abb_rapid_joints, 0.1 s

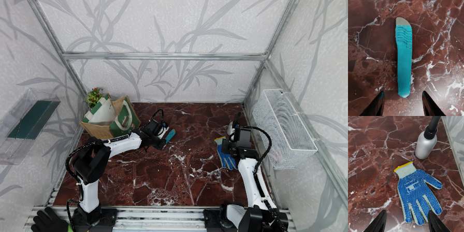R joints -8 64 47 -33 0 -1, 310 -347 165, 63 -8 -77, -13 -99 0, 58. L joints -37 113 74 -19 -1 -1, 384 18 59, 42 -31 -85, -58 -81 0, 51. Camera -120 -62 929, 63 0 -78, 1 -100 0
T_ROB_R: MoveAbsJ [-7.6,64.3,46.8,-32.9,-0.4,-0.6], vmax, fine, tool0;
T_ROB_R: g_MoveTo 57.9;
T_ROB_L: MoveAbsJ [-36.7,113.3,74.4,-19.0,-1.0,-1.0], vmax, fine, tool0;
T_ROB_L: g_MoveTo 50.7;

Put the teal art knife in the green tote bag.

T_ROB_R: g_MoveTo 57.7;
T_ROB_L: MoveAbsJ [-36.7,113.9,74.9,-18.9,-0.9,-1.0], vmax, fine, tool0;
T_ROB_L: g_MoveTo 51.0;
